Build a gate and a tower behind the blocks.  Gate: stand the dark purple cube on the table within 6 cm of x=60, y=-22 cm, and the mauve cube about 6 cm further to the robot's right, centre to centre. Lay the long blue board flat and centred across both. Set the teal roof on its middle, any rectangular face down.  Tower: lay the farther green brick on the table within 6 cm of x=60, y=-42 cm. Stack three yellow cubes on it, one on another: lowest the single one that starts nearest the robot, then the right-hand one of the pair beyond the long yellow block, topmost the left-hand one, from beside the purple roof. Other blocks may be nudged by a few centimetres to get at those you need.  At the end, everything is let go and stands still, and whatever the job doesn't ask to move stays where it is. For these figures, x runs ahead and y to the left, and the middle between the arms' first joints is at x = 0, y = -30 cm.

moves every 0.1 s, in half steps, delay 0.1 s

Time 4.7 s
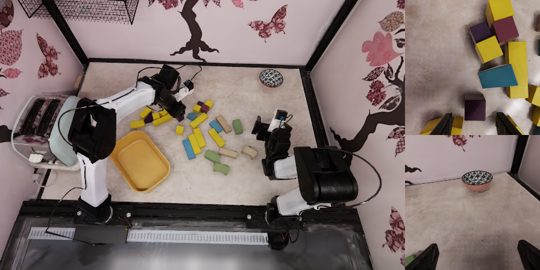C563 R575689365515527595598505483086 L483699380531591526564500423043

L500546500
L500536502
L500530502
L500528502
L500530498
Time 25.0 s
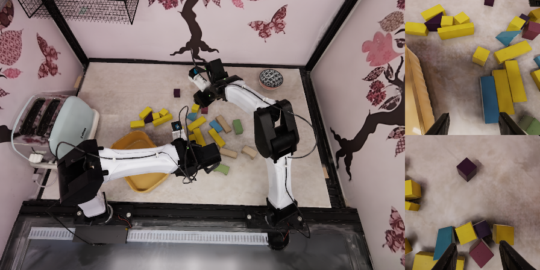C563 R503692392457581539568501573044 L486688333481573566596500527049

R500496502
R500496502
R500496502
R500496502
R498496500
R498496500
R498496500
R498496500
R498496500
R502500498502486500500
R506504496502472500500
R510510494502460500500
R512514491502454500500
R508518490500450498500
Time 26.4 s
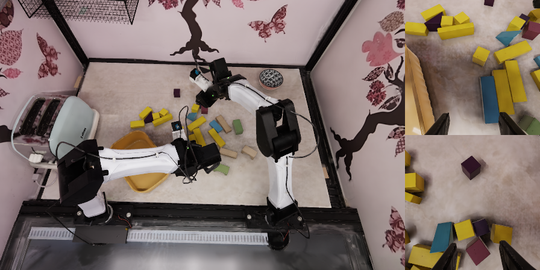C563 R505692392452581535559500580044 L486688333481573566596500527049

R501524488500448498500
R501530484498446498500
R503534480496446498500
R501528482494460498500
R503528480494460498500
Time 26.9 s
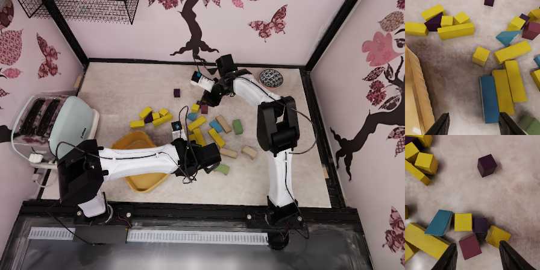C563 R507693393444580521532497595044 L486688333481573566596500527049

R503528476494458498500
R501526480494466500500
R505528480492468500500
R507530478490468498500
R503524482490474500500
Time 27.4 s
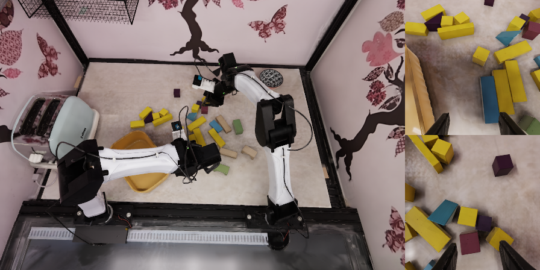C563 R508694391441580511512495599044 L486688333481573566596500527049

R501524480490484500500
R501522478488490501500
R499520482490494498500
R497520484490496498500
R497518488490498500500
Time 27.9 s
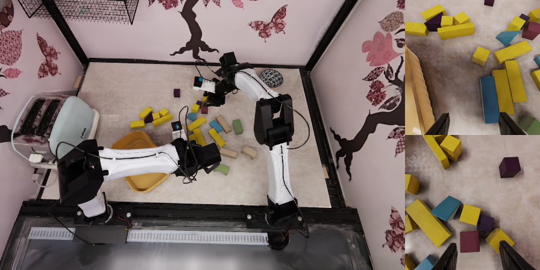C563 R508695391440580507506495600044 L486688333481573566596500527049

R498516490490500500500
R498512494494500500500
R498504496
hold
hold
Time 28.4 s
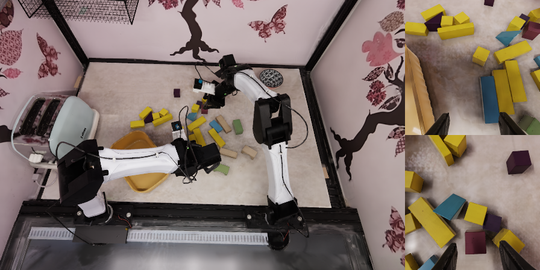C563 R508697389440580504505499600044 L486688333481573566596500527049

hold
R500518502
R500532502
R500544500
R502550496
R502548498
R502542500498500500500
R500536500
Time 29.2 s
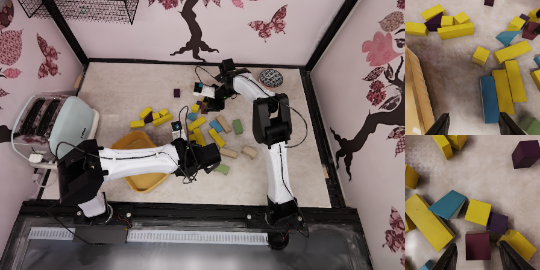C563 R508703389440580503505500600044 L486688333481573566596500527049

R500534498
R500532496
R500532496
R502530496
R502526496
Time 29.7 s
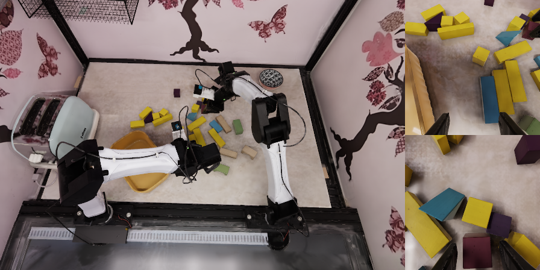C563 R508707389440580503505499600044 L486688333481573566596500527049

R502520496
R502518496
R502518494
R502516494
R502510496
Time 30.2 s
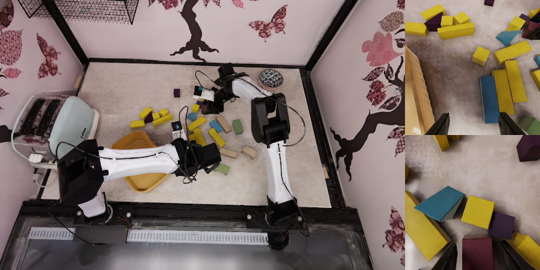C563 R508708389440580503505500600044 L486688333481573566596500527049

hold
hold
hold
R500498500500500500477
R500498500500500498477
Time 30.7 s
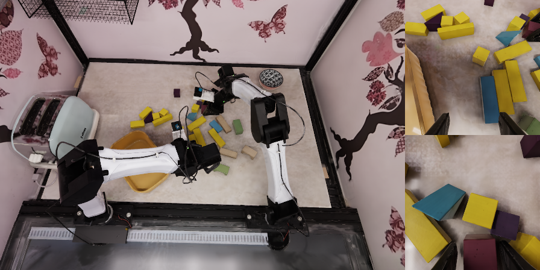C563 R508709389440580503505500600039 L486688333481573566596500527049

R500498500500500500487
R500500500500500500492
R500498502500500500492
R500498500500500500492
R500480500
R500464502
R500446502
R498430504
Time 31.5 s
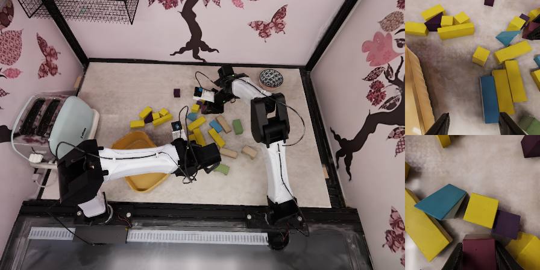C563 R508709388440580502505501600030 L486688333481573566596500527049

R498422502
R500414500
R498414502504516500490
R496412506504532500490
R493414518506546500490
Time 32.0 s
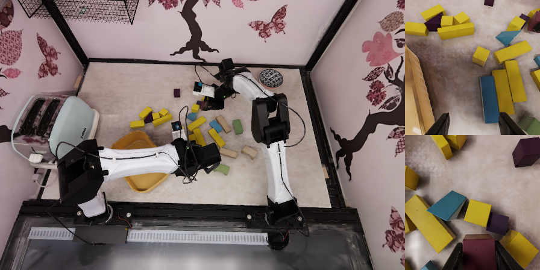C563 R508702389441581502508504600030 L486688333481573566596500527049

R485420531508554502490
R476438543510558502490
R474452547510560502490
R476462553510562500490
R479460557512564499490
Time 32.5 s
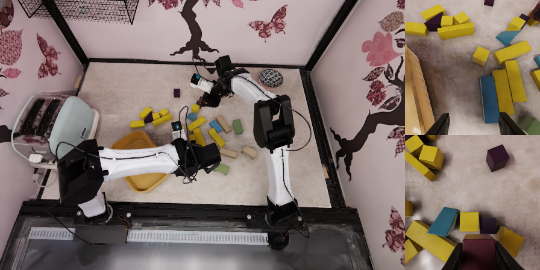C563 R505697392446582518539506592030 L486688333481573566596500527049

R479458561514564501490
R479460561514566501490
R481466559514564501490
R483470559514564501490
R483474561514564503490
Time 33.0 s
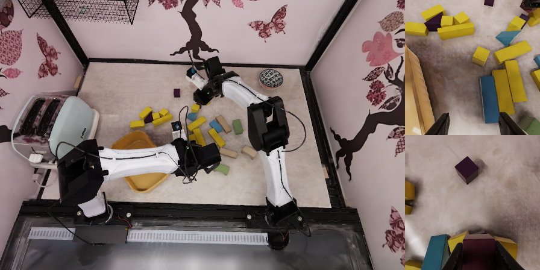C563 R500697398457583536568503573030 L486688333481573566596500527049

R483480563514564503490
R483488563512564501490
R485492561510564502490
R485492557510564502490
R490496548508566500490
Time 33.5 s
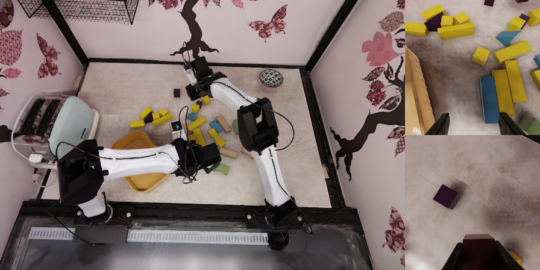C563 R494698406471582550588502548029 L486688333481573566596500527049

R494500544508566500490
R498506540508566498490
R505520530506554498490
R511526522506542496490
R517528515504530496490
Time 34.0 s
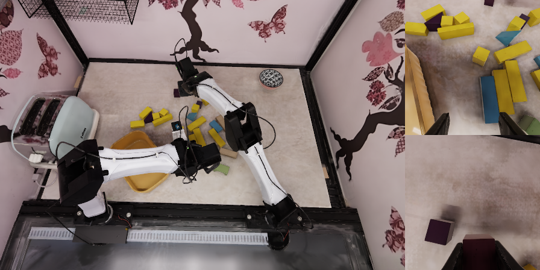C563 R491703412487582556598502520029 L486688333481573566596500527049

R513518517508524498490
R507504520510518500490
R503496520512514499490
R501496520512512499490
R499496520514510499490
